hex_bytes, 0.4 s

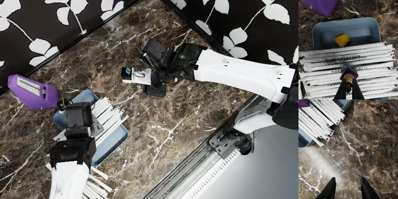R -7 636 240, -42 91 1, 6 1 100, 44. L -219 661 111, -30 87 39, 80 0 60, 10. Camera 781, 0 96 30, 100 0 0

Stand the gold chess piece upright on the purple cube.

80080080080080080086782680277F800800800ABD
